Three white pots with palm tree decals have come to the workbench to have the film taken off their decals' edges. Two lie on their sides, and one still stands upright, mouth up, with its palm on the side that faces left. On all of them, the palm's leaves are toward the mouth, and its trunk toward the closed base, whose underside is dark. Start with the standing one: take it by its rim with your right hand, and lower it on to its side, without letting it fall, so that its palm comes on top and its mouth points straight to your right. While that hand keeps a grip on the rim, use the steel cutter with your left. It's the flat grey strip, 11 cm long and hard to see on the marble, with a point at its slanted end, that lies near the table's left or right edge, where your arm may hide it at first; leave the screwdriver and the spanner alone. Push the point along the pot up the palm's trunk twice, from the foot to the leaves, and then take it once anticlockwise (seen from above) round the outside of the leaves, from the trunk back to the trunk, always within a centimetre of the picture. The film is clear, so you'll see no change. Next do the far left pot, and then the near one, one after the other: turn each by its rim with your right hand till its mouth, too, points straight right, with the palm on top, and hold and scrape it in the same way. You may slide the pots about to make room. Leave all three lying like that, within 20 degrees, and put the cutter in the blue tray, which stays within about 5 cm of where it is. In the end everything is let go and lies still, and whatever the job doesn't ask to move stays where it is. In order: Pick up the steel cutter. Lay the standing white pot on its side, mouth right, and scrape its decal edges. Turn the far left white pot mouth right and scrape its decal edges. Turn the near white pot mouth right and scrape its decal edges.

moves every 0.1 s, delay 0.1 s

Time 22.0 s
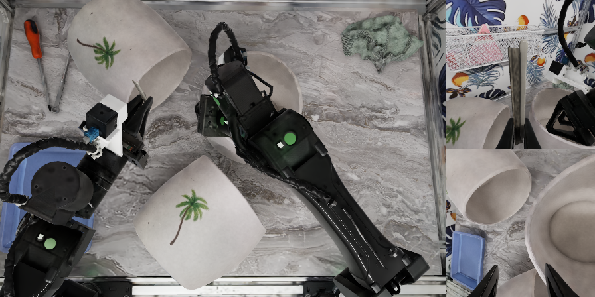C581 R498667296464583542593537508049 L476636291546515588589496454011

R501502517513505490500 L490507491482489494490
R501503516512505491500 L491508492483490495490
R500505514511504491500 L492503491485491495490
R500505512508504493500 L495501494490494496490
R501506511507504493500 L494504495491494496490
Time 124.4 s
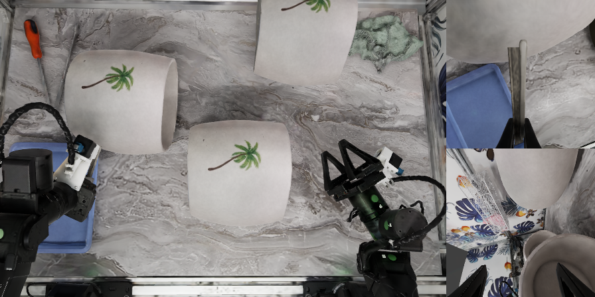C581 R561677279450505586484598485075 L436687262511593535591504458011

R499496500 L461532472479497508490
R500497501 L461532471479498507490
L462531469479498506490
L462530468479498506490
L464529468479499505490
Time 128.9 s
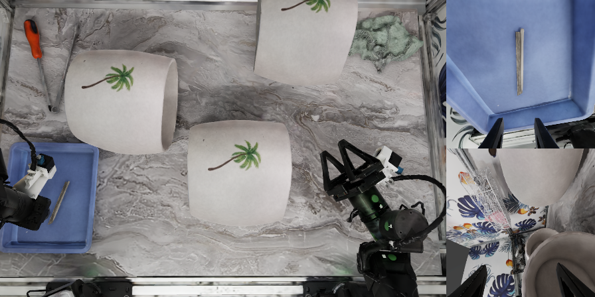C581 R560675279449503586483598487075 L404706246496599488595500468034

L499492502
L498493504503500501500
L499494504503500501500
L499497503
hold
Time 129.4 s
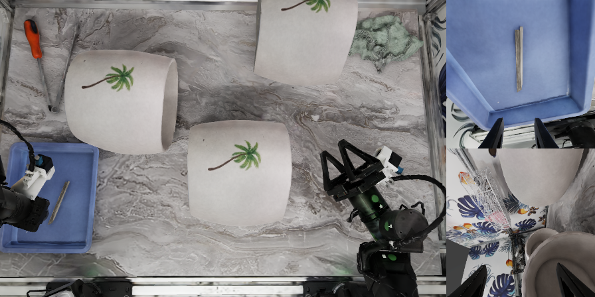C581 R560675279449503586483598487075 L404704245496599489595500468034

hold
hold
hold
hold
hold
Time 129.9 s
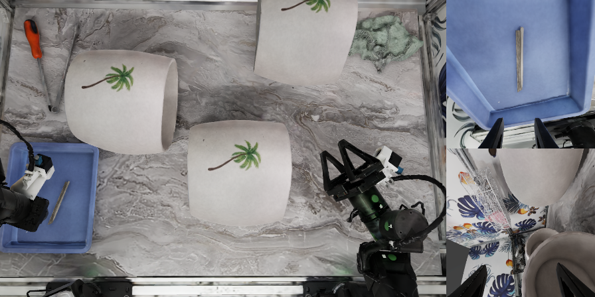C581 R560675279449503586483598487075 L404704246496599489595501468034

hold
hold
hold
hold
hold
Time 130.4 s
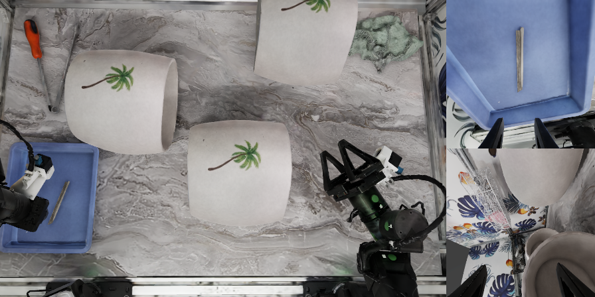C581 R560675279449503586483598487075 L404704246496599489595501468034

hold
hold
hold
hold
hold
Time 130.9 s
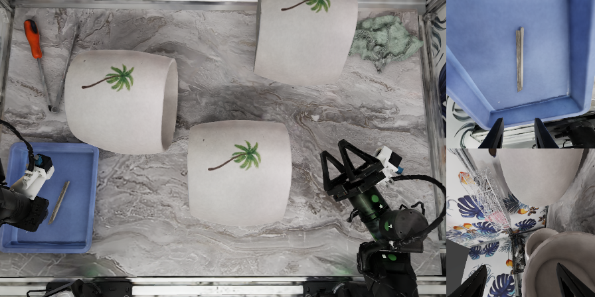C581 R560675279449503586483598487075 L404704246496599489595501468034

done
